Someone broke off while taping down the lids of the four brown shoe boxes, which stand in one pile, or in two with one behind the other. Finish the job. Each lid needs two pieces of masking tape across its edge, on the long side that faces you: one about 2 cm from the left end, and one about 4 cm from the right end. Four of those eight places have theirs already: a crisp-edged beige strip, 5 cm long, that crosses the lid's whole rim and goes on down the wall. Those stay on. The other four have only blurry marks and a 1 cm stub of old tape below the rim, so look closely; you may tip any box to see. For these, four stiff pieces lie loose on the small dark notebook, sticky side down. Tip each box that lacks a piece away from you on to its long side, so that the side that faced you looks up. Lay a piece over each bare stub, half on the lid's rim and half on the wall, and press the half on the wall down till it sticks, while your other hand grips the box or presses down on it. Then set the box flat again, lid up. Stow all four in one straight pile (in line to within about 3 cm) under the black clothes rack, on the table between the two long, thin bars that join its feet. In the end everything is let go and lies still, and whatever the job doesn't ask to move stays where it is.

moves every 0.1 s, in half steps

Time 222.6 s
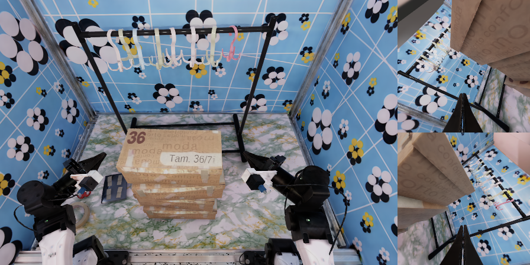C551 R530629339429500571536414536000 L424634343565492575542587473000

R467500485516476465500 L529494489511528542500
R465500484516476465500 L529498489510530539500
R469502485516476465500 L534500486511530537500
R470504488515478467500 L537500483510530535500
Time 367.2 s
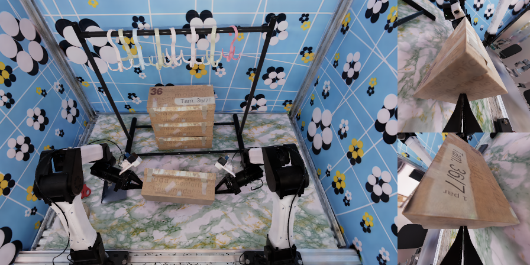C551 R511700339410530468503577564000 L443693343590537477501445416000

R456504519484508528500 L524536491472510503500
R461512510494508523500 L520544484481512506500
R470516503501504517500 L520544479489514507500
R481512494504498508500 L516530478492512506500
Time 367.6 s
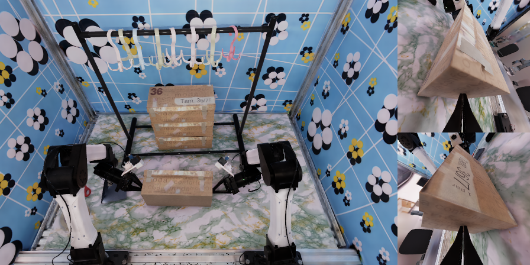C551 R509703341407522470501582557000 L441701343587540471502438421000

R489508490503496503500 L509518478494512504500
R498506487504492499500 L502514475494512504500
R505506485506490496500 L492516474496514507500
R506506483504490495500 L492516474496514507500
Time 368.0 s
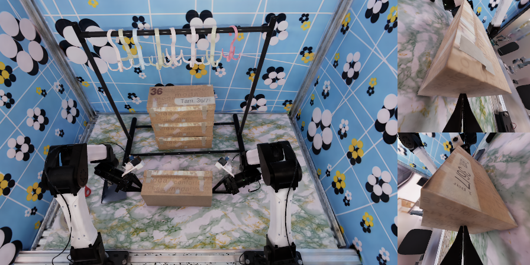C551 R509703341407522470500581558000 L441702343586541470502439421000

R513500485504492495500 L487512477496510507500
R516496489501492496500 L484506480496508505500
R518492489501492496500 L481504481496508505500
R520490492501494496500 L478502484494506504500
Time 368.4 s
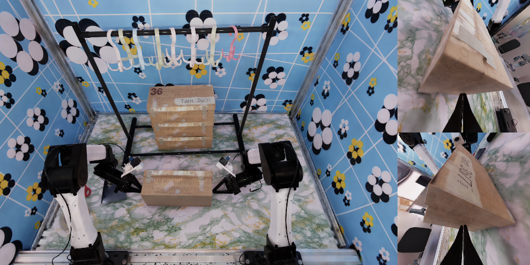C551 R511703341408523470500580560000 L439703342585542470501440420000

R518490489501494496500 L478500484494506504500
R518490489499494496500 L478498484493506502500
R515490488499492497500 L483498482493506502500
R510492489501492498500 L489498482491506501500
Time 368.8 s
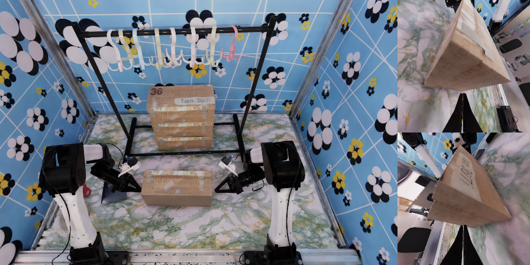C551 R513702342407523470501580560000 L437702343585543471502441419000

R506494487499492497500 L494498479491506503500
R504498487499494497500 L496498480491506503500
R504498489497494497500 L496498480491506503500
R504498489497494497500 L496498480491506503500
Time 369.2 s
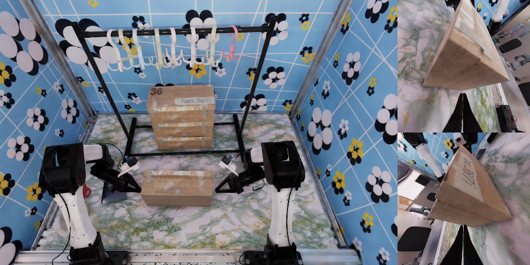C551 R514702341408523469500580560000 L436702343585543470501441419000

R503498491499494497500 L496500482491506503500
R503500492 L498500487493504502500
R501500496 L499500491
L499500496
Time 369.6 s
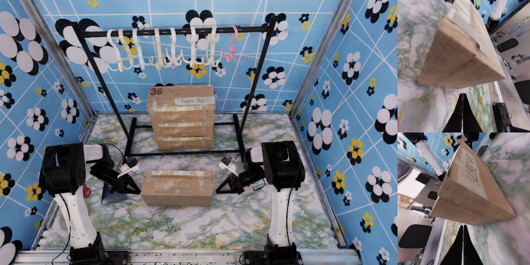C551 R514701340409524467499580560000 L436702341584543467501438421000

hold
hold
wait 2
R510476495492506497500 L494506506498490506540
R521452488485510495500 L485510512496480513540
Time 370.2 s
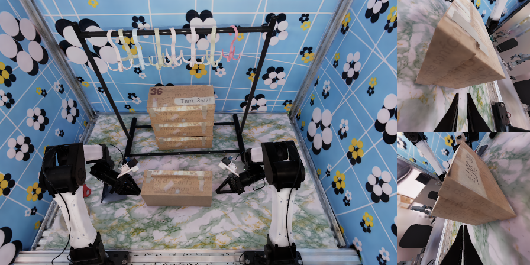C551 R515701340409524467500581559000 L435702340584543467502437423026

R521424486484514492500 L478510516496472520530
R514402484484516491500 L471506524499468523506
R505406485486514491500 L472502527503470522500
R482416490488512492500 L469502530505468523500
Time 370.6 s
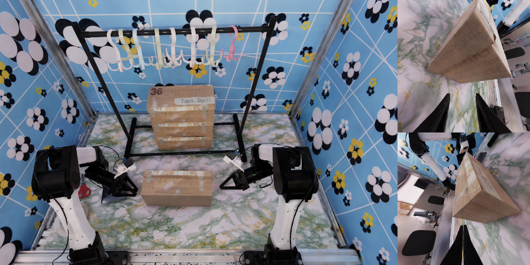C551 R517688339408527473507582556000 L432704342584549477518434427043

R463426496490512492500 L468504527504468525500
R456434500496512494500 L468504527505470523500
R435462498500512500500 L463504534506466525500
R423492498501514504500 L458506537506464527500
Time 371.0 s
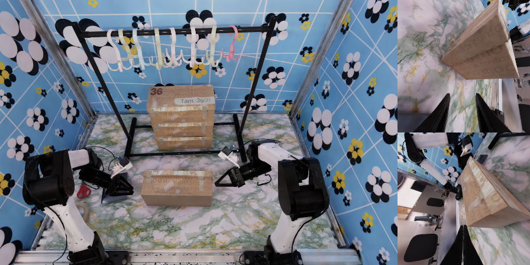C551 R510680337408531475513583554000 L427704344581557488536436432043

R436508502500512506500 L464504532507470523500
R461512510506508508500 L461502535508468526500
R483510513510504509500 L456504538508464528500
R495516509510502508500 L446504541509458530500
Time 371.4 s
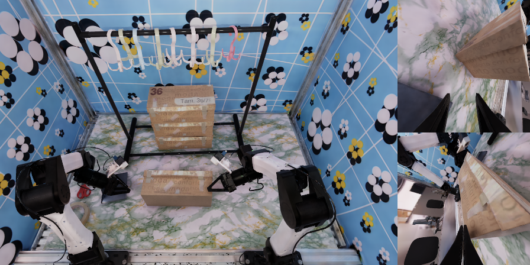C551 R505684335408532476516584552000 L422705346575567500553440439043

R497522503506502506500 L441502546510454533500
R497524501506500502500 L440502548510454535500
R499524502505500497500 L439502549510454535500
R501522503506500496500 L439502551510452535500
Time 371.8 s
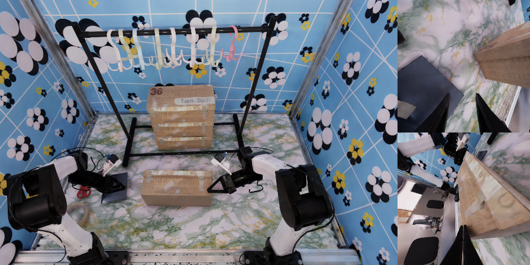C551 R505686334408531476515584552000 L414706349562577513572450452043

R501522503504500495500 L437502551510450535500
R502522501504500495500 L437500549510450535500
R502522501504500495500 L437496551510448535500
R501522503506500496500 L437496551511448535500
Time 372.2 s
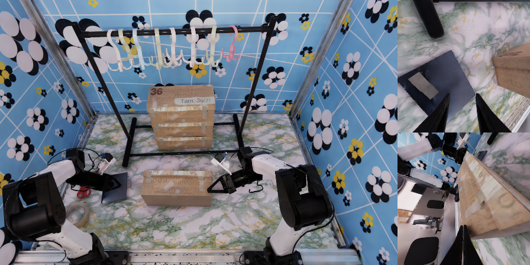C551 R505686334408530476515584552000 L407707352546586523587461471043

R501522503506500496500 L439494549511448535500
R502522501504500495500 L444494549511448535500
R502522501504500493500 L448492550514448534500
R502522501504500493500 L453492548516448535500
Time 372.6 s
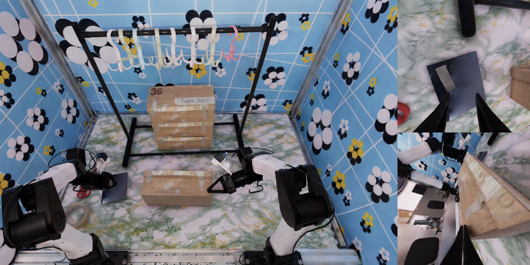C551 R505686334407530477514585551000 L401710354527592527596474492043

R502522501504500493500 L453490548518448535500
R502520501504500493500 L455488546520446536500
R502520501506498494500 L457488547520446536500
R502520501506498494500 L464482545522458528500
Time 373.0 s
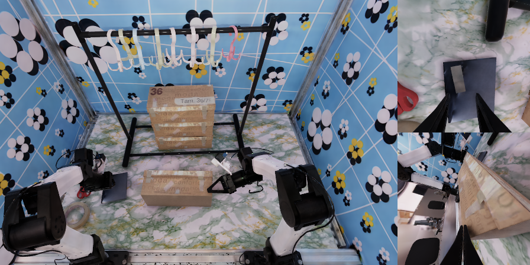C551 R505686335407529477514585551000 L398712354507596529599489512043

R502520501506498494500 L473482542522468524500
R501520503506498494500 L483482539523474520500
R501520503506498494500 L493484534521478520500
R501520503506498494500 L496484532522482518500
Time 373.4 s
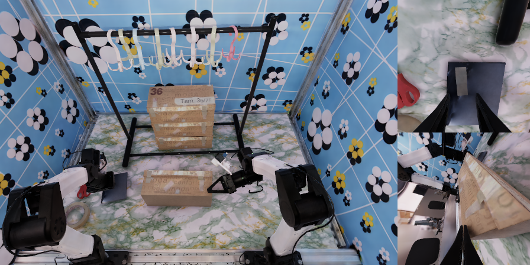C551 R505686335407529477514585550000 L398714355497596528598497520043

R501520503508498494500 L491478535521484513500
R501520503509498492500 L486474537522488509500
R501520503509498492500 L487472538523490508500
R501520503506498494500 L489472539523492506500
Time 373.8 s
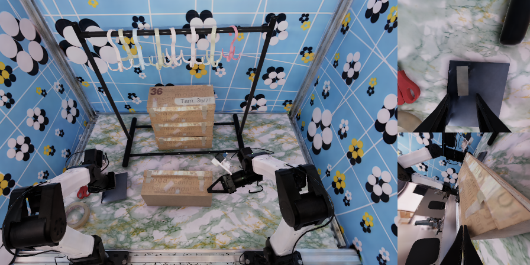C551 R505686335407529477514585550000 L397714354493596528597500524043

R503520503506500494500 L491472539523494506500
R503520503506500494500 L492476535520496504500
R501520503507498492500 L496482526516498503500
R502520501507498492500 L499490516510498501500
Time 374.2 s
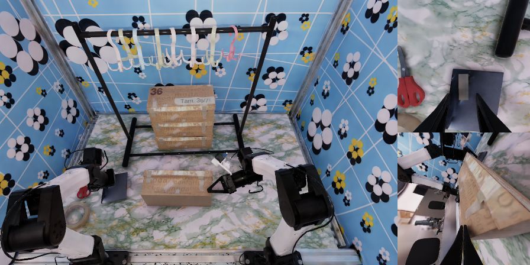C551 R505685335407529477514585550000 L396711358490593536597500526043

R502520501506498494500 L499496508
R503520503507500492500 L501498504
R501520503509498492500
R501520503507498492500
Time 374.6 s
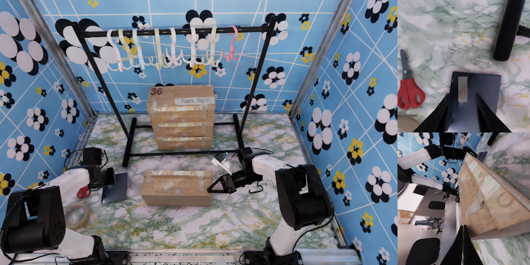C551 R505686335407529477514585550000 L396711359490592538596500526043

R501520503506498494500
R503520503507500492500 L500506500
R503520503509500492500 L499508502
R504520501507498492500 L499514502
R502520501509498492500 L499520502
R502520501509498492500 L500526500
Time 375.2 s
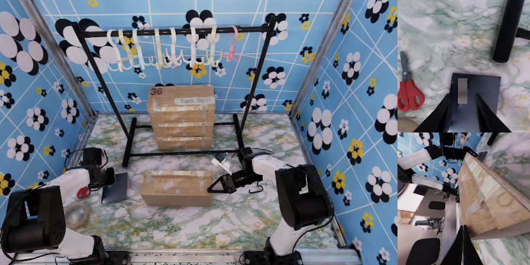C551 R505686335407529477514586550000 L396711360490592539596500526043

R501520503509498492500 L501530498
R503520503509498492500 L499530497
R503520503509498492500 L501528498
R503520503509498492500 L500528500
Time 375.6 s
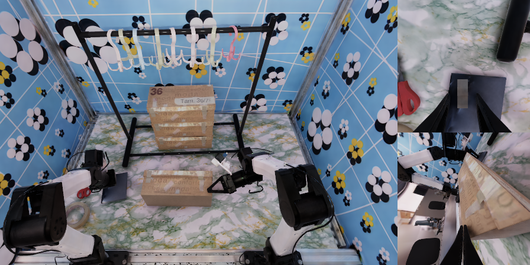C551 R505686335407529477514586550000 L396714360490592538596500526043

R501520503509498492500 L500526500
R501520503509498492500 L500528500
R501520503509498492500 L499532496
R503520503509498492500 L500500500500500500500
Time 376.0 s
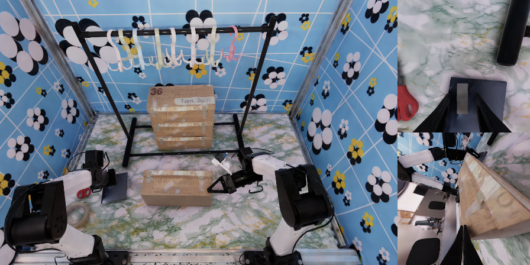C551 R505686335407529477514586550000 L396715361489591541596500527043

R503520503509498492500 L500500500500500500500
R503520503509498492500
R501520503509498492500
R501520503509498492500 L501502498498500499468
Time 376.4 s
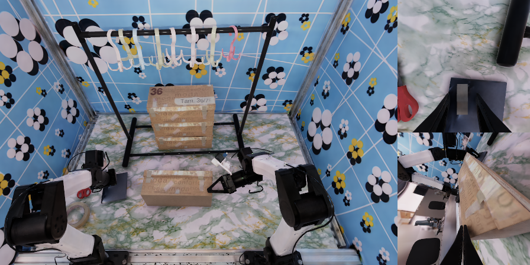C551 R505686335407529477514586550000 L396715362489590541596500527036

R501520503509498492500 L501502498498500499468
R503520503509498492500 L501502498498500499482
R503520503509498492500
R503520503509498492500
R501520503509498492500
R501520503509498492500 L501502498498500499506
R501520503509498492500
R503520503509498492500
R503520503509498492500
R503520503509498492500
R501520503509498492500
R501520503509498492500
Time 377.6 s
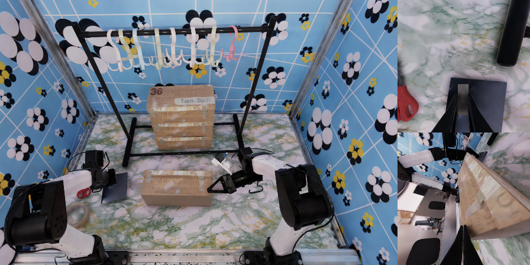C551 R505686335407529477514586550000 L396715362489591541596500527016

R501520503509498492500
R503520503509498492500 L504480487492502497500
R503520503509498492500 L510460476485504495500
R503520503509498492500 L535428490487506494500
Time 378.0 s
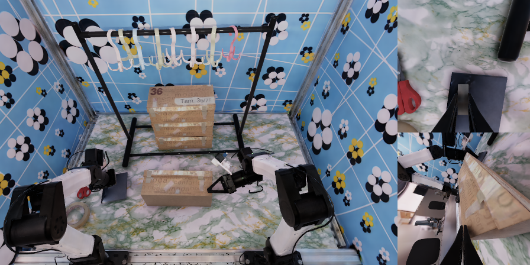C551 R505686335407529477514586550000 L396713359490593535596500526016

R501520503509498492500 L556402514494508492500
R501520503509498492500 L582398533501510492500
R501520503509498492500 L592410535501508492500
R503520503509498492500 L589432523500506494500
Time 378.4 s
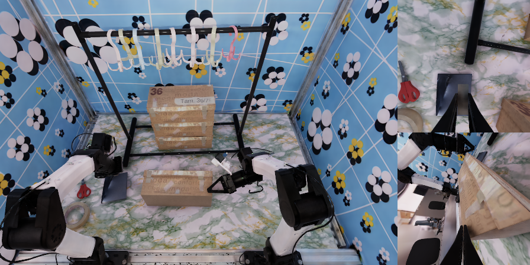C551 R505686335407529477514586550000 L410697366496593537598497519016

R503520503509498492500 L579448516
R503520503509498492500 L570462513497500497500
R501520503509498492500 L568466512
R501520503509498492500 L569464514500500500500
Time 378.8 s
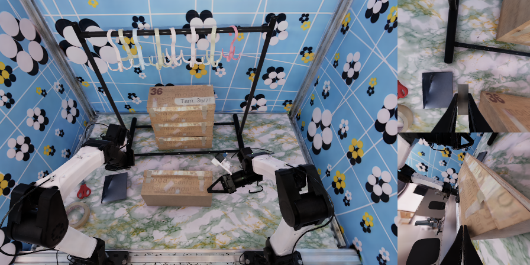C551 R505686335407529477514586550000 L423690368500594535599494515016

R501520503509498492500 L569464514
R503520503509498492500 L570466513504500499500
R503520503509498492500 L570468511
R503520503509498492500 L571470509506500500500
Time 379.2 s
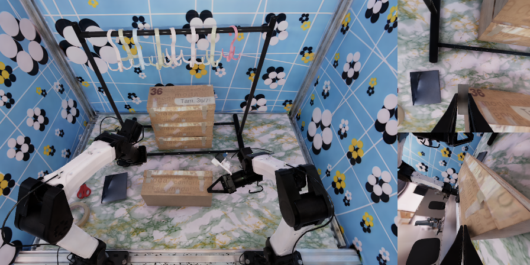C551 R505686335407529477514586550000 L436685369502594535599493512016

R501520503509498492500 L573470507506500500500
R501520503509498492500 L575470504506500500500
R501520503509498492500 L575472504506498500500
R503520503509498492500 L576474500506498500500
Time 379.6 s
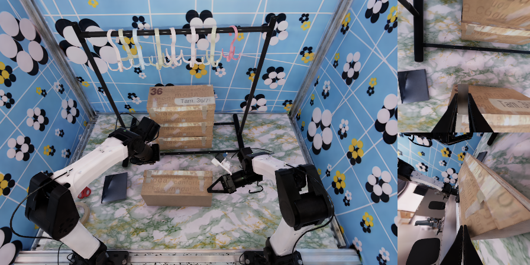C551 R505686335407529477514586550000 L450681368504593536599492508016

R503520503509498492500 L575476495506498500500
R503520503509498492500 L572478492506498500500
R501520503509498492500 L573480489507498498500
R501520503509498492500 L574480487507498498500
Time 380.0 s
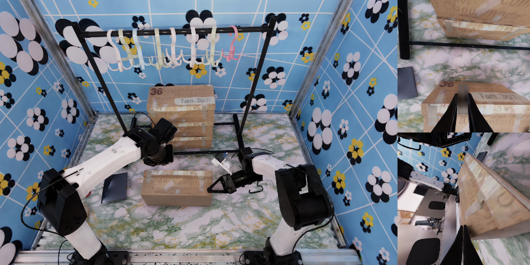C551 R505686335407529477514586550000 L464678364506593536600491505017

R503520503509498492500 L574482487509498499500
R504520501509498492500 L575484483509498499500
R503520503509498492500 L574486480509498499500
R503520503509498492500 L572488480507498498500
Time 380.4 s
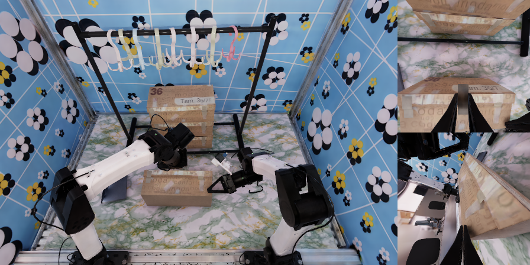C551 R505686335407529477514586550000 L475677360508592537600490502017

R503520503509498492500 L571490477507498498500
R503520503509498492500 L570494475507498498500
R503520503509498492500 L563496475506498500500
R504520501509498492500 L546496483506498500500
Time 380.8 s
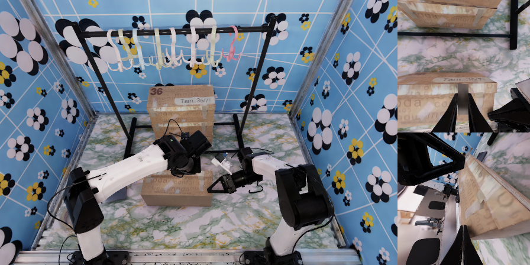C551 R505686335407529477514586550000 L489676353510592537599489499017

R503520503509498492500 L535502490506498502500
R503520503509498492500 L527508494506498502500
R503520503509498492500 L527512496506498502500
R503520503509498492500 L526512498506500502500
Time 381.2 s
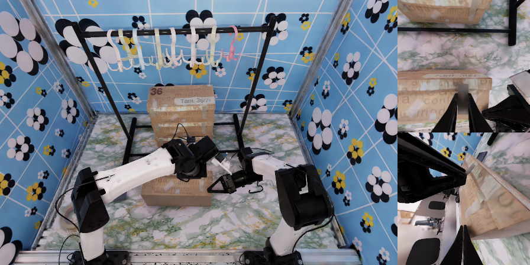C551 R505686335407529477514586550000 L493679350509593537600491499017

R503520503509498492500 L525506500506500502500
R504520501509498492500 L522502503506500500500
R503520503509498492500 L520502504506500500500
R503520503509498492500 L518502504506500500500
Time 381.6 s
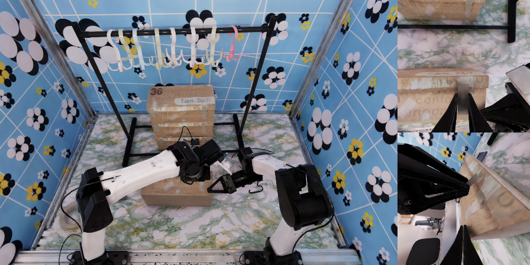C551 R505686335407529477514586550000 L496680349509593536600491498017

R504520501509498492500 L518504504506500502500
R503520503509498492500 L517502506506500502500
R503520503509498492500 L513500506506500500500
R503520503509498492500 L508498509506500500500
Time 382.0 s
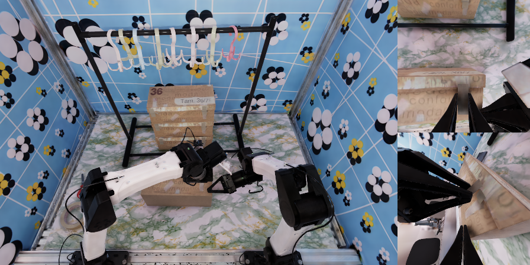C551 R505686335407529477514586550000 L498681348509593536600491498017

R503520503509498492500 L505496510506500500500
R502520501509498492500 L503498509506500500500
R503520503509498492500 L503496509506500500500
R503520503509498492500 L503496509506500500500
R503520503509498492500 L504498508
R503520503509498492500 L503498505
